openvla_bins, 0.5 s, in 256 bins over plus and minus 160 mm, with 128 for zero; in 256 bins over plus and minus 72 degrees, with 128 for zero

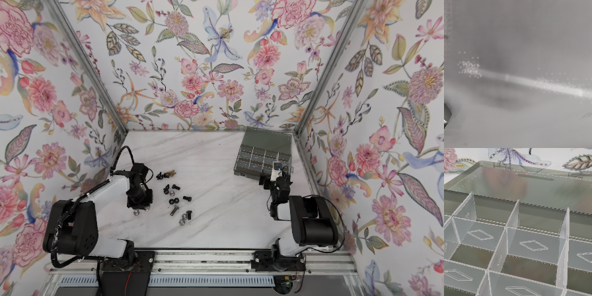R 251 121 933, 7 -54 84, 100 2 -7, 95. L -353 271 872, 0 66 75, 97 -18 16, 25. Camera 899, 0 -64 -77

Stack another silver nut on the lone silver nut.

128 128 128 128 128 128 255 100 137 138 130 149 153 38
